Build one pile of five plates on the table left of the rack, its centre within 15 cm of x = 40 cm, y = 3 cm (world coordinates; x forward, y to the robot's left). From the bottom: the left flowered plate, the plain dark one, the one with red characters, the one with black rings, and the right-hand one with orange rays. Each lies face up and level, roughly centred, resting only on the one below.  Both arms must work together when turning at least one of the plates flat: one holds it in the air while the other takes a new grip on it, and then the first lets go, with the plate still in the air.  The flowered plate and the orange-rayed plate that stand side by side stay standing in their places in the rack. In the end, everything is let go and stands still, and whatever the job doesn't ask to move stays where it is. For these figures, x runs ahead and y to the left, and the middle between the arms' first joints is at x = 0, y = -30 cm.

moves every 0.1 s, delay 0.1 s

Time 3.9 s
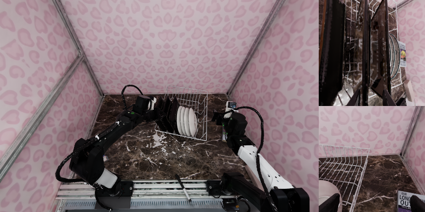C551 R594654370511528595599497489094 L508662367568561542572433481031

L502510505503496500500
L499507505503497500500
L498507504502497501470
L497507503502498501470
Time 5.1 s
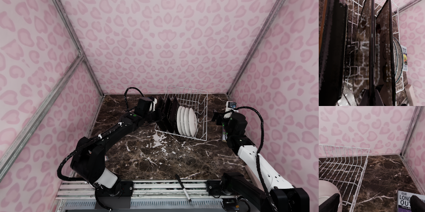C551 R594654370511528595599497489094 L508663369566560546572433482007

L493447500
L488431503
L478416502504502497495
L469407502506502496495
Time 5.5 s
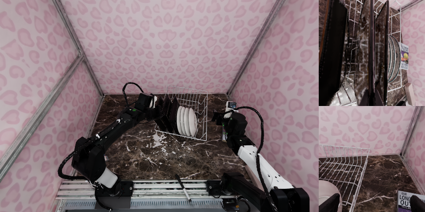C551 R594654370511528595599497489094 L505651369563565542575435487007

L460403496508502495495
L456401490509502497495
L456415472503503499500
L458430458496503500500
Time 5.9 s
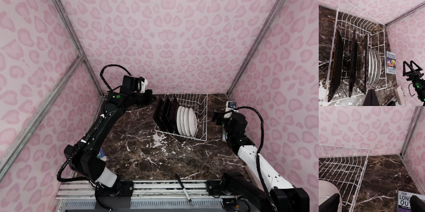C551 R594654370511528595599497489094 L493622372566555551572434480000

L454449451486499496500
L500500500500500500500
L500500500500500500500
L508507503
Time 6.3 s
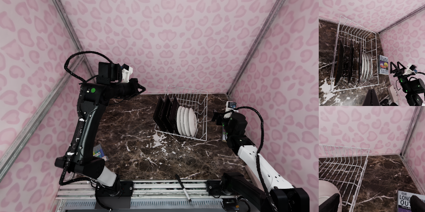C551 R594654370511528595599497489094 L488612367567555550571432479000

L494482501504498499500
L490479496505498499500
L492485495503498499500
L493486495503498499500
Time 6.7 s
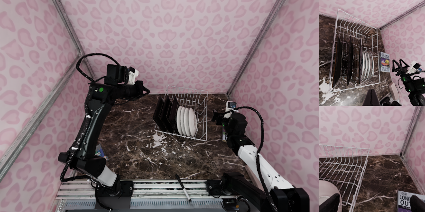C551 R594654370511528595599497489094 L488611369567554551571432479000

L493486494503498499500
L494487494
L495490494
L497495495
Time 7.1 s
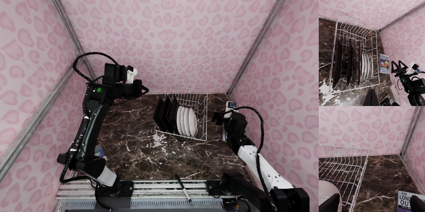C551 R594654370511528595599497489094 L487608368567551554570433477000

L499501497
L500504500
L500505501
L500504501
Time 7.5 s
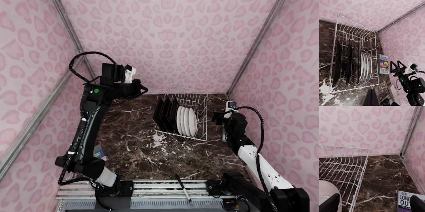C551 R594654370511528595599497489094 L486607367567551554570433477000

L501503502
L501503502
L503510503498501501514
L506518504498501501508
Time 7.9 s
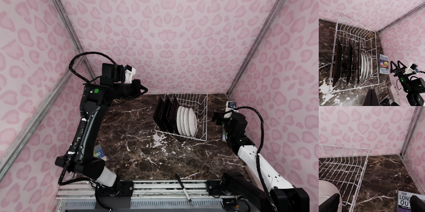C551 R594654370511528595599497489094 L486608367567552554570433478006

L512539506496502502518
L518556508496502502511
L523563507498503502516
L525561508501502500510
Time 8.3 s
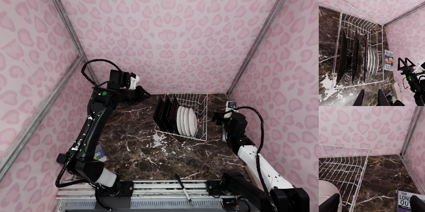C551 R594654370511528595599497489094 L490627367565560546573433484022

L523552510505502499506
L522544511506501498500
L518525512508500497500
L514510510508500497500
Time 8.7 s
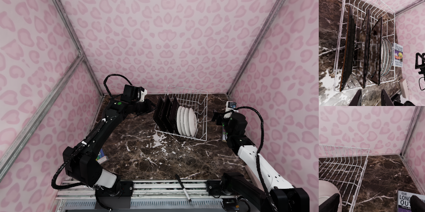C551 R594654370511528595599497489094 L496647368565563543574434485026

L510499509508500497500
L506496506506500498500
L505498503504501499500
L504500501
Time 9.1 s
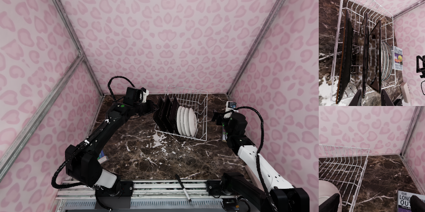C551 R594654370511528595599497489094 L497646370565560546573434483026

L504501500
L504501500
L503502499
L502502499
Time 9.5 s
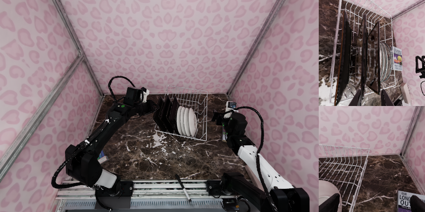C551 R594654370511528595599497489094 L498646370566559546573434482026

hold
hold
hold
hold
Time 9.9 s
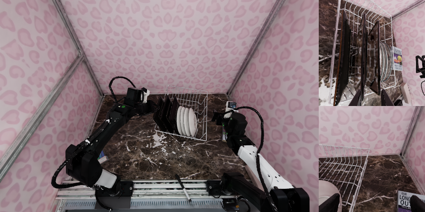C551 R594654370511528595599497489094 L498647370566559547572434481026

hold
L501505500
L502509501
L506520503
L510526505
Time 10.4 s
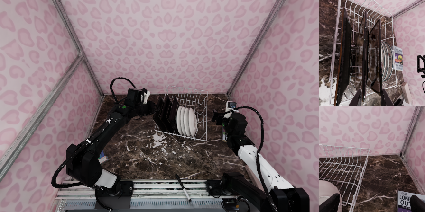C551 R594654370511528595599497489094 L499650370566559546573434481026

L514529504
L517528505
L519525506
L519524506
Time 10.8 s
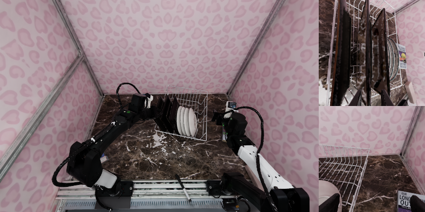C551 R594654370511528595599497489094 L504658369567559545573435479026

L515519506499497499500
L511515506499497499500
L505510507499497499500
L502508506498497499500
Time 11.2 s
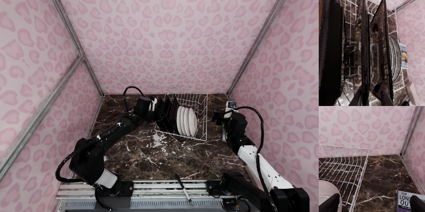C551 R594654370511528595599497489094 L508662368567558546572434478026

L501508505497497500474
L501508504497498500474
L501508504497498500489
L502506503498499499495
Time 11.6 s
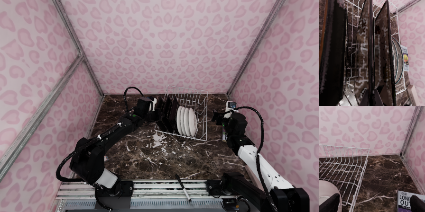C551 R594654370511528595599497489094 L507662369566559547573435480006

L502506503498500499495
L502505502498500499495
L501500500
L501494499
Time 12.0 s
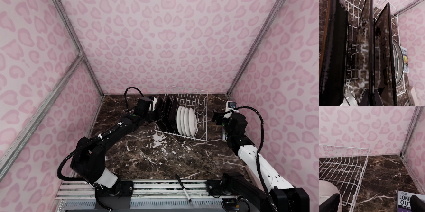C551 R594654370511528595599497489094 L507663370566558548573434481006

L500480498
L498465498
L492447498
L487431499
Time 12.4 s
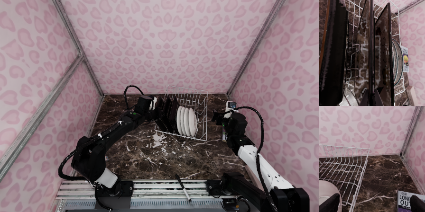C551 R594654370511528595599497489094 L507659370563564544575435485006

L478415500504501497495
L468405500507502496495
L459399494510503496495
L454398488511503497495
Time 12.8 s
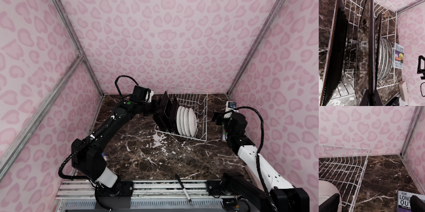C551 R594654370511528595599497489094 L498640370563566541575434490006

L452399480511501497495
L459396469511503494495
L463405457505501488495
L458416451499498484495
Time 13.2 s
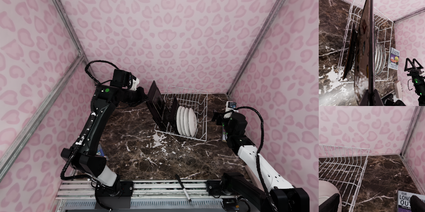C551 R594654370511528595599497489094 L483619367561565546575434494006

L447437465500492487495
L440453480504488491495
L445481494505490501495
L452501502506494510495
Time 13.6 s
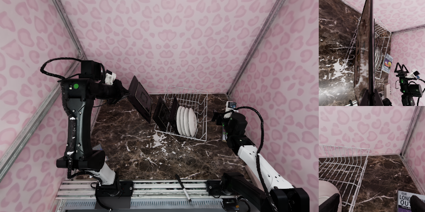C551 R594654370511528595599497489094 L459609362553566553570430515006

L468518503505502518495
L478528503504508524495
L485531501503513527495
L487528501505516530495
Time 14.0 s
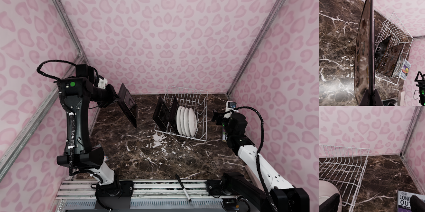C551 R594654370511528595599497489094 L449624364538581545583449522006

L489524502508520530495
L487522503509521531495
L484515506513523532495
L482507508516524532495
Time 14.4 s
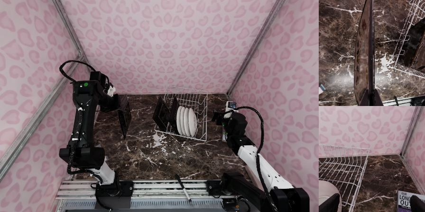C551 R594654370511528595599497489094 L446642363521593530597475507006

L481498511520524532495
L479493512523524532495
L477488515525524533495
L475485519527524533495
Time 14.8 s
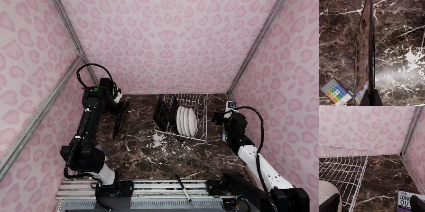C551 R594654370511528595599497489094 L443652363505595531598501481006

L474480525530523533495
L472477531533523534495
L473471536538522533495
L473466541541521533495
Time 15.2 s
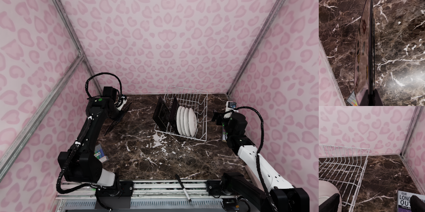C551 R594654370511528595599497489094 L437661365491590543587528459006

L475462545545520532495
L476457548548520531495
L477455548552519530495
L478451547554519529495
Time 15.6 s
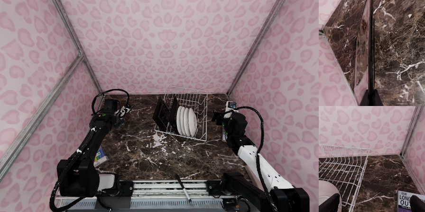C551 R594654370511528595599497489094 L434673368487578561566553446006

L484446543557520528495
L490441540559522527495
L494445531557523526495
L496451522557524526495
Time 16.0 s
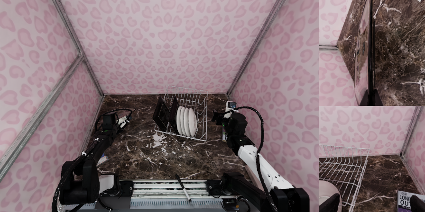C551 R594654370511528595599497489094 L431685370489563577546572448006

L495472512547523523495
L494494503538522521495
L494498500531518517495
L497500497523515514495
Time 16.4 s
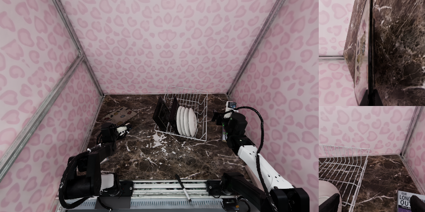C551 R594654370511528595599497489094 L428696366496547588529585456006

L502487501517512510495
L505478507513508507495
L505476508511507504495
L505476509511506503495
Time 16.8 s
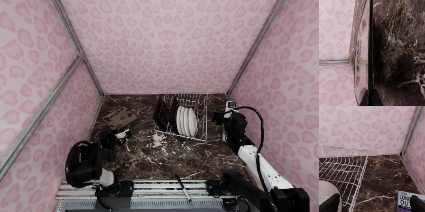C551 R594654370511528595599497489094 L428698365498544590523588458006

L504476509511505503495
L504476509511504503495
L502476509510503502495
L501476510510502502495
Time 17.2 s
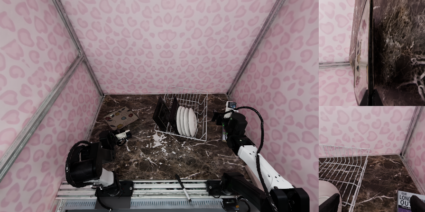C551 R594654370511528595599497489094 L429698365501543590521588457006

L499476510510501502495
L497476510510500502495
L496477509510499503495
L496477509509499503495
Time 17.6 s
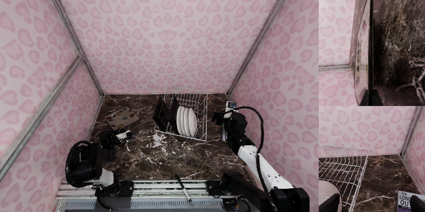C551 R594654370511528595599497489094 L430698365503543590521588457006

L496478509509499503495
L496479509509499502495
L496482508508499502495
L496483508507499502495
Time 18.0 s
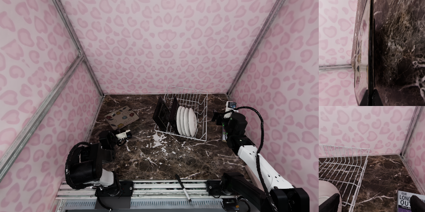C551 R594654370511528595599497489094 L430697365503542591520589459006

L496483508507499502495
L496483508507499502495
L496484508507499502495
L496485508507499502495
L496486507506499502495
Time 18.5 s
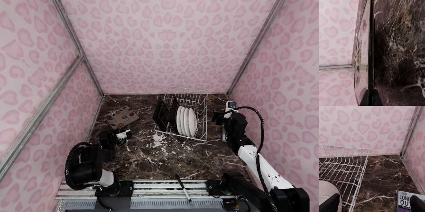C551 R594654370511528595599497489094 L430696366502541591520589460006

L497487506506499501495
L498488505506499501495
L499489505506500501495
L499489504506500501495
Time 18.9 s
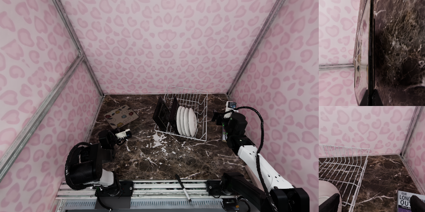C551 R594654370511528595599497489094 L429695366501540592520590460006

L499489504506500501495
L499489504506500501495
L500489504506500501495
L499489504506500501495
L499489504506500501495
L499489504506500501495
L500489505506500501495
L499488505506500501495
L499487505506500501495
L499486505507500501495
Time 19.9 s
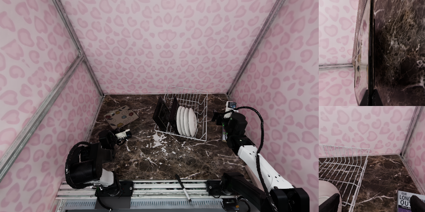C551 R594654370511528595599497489094 L429696366501541591520589460006

L499486505507500501495
L502491506508501501495
L505496508510502502495
L507503508511503502495
L509505507512503502495
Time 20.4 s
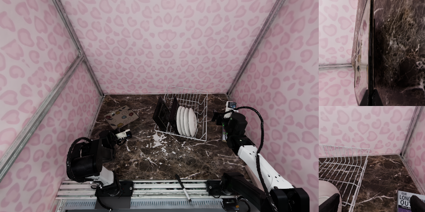C551 R594654370511528595599497489094 L429700367501540592520589460006

L508500505512503502495
L507498501509502501495
L505494498507502501495
L505492498506502501495
